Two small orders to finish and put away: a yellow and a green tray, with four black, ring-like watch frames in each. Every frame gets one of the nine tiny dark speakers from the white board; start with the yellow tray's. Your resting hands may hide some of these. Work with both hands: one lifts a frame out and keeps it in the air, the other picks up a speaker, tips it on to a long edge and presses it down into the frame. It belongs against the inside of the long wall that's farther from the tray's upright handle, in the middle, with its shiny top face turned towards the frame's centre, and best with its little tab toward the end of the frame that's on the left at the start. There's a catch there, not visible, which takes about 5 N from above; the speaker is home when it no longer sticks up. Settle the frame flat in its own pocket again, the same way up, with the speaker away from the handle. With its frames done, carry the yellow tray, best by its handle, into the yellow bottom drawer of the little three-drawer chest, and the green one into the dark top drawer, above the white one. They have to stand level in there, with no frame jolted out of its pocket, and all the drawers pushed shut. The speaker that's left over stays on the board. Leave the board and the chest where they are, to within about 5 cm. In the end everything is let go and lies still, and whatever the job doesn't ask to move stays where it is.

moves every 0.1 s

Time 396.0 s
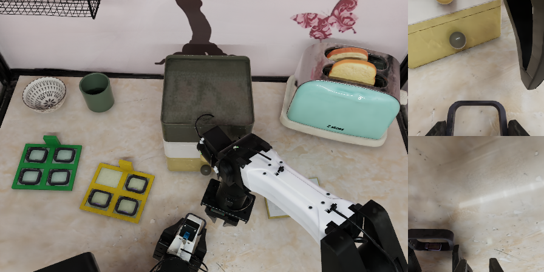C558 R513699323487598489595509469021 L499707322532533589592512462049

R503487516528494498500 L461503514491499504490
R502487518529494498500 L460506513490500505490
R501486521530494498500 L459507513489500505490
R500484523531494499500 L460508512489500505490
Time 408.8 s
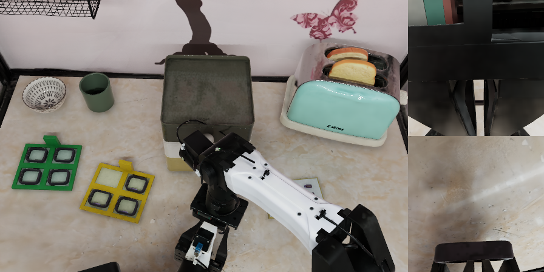C558 R510695318496598483592497461009 L512697318540513591592502460049

R499496501
R499497501
R499498501
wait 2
R499499501
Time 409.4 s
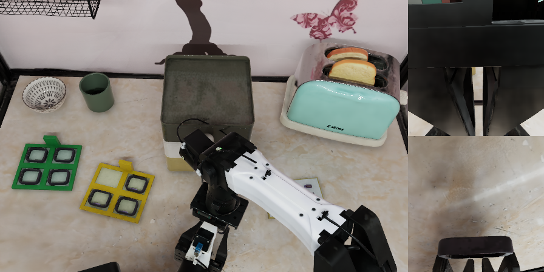C558 R509694318495599484592498461009 L512697318540513591592502460049

R499500502
R499501502500499500492
R499502501500499500492
R500504501
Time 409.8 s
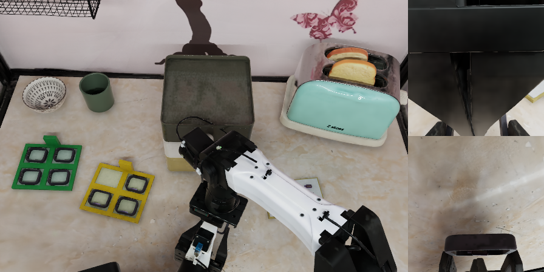C558 R509693319494599485592499461000 L512697318540513591592502460049

R500506501
R500506501
R500507502
R501509502
R501510503
R502512503
R503515503
R503515503
